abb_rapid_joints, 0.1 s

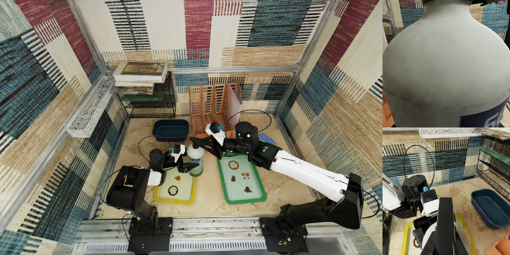R joints 50 77 68 -6 -21 -6, 241 65 335, 30 92 -25, 95 -31 -1, 16. L joints -11 85 21 74 72 -7, 250 95 201, 12 -99 5, -99 -12 -1, 66. Camera -160 91 882, 66 3 -75, 1 -100 -3
T_ROB_R: MoveAbsJ [49.7,76.7,68.4,-6.4,-21.4,-6.1], vmax, fine, tool0;
T_ROB_R: g_MoveTo 16.3;
T_ROB_L: MoveAbsJ [-11.0,85.4,20.6,74.5,72.2,-7.1], vmax, fine, tool0;
T_ROB_L: g_MoveTo 66.2;

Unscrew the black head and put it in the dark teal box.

T_ROB_R: MoveAbsJ [43.3,82.2,74.3,-10.6,-42.3,-13.9], vmax, fine, tool0;
T_ROB_R: g_MoveTo 0.0;
T_ROB_L: MoveAbsJ [-10.6,85.1,20.3,73.8,71.3,-7.6], vmax, fine, tool0;
T_ROB_L: g_MoveTo 26.0;
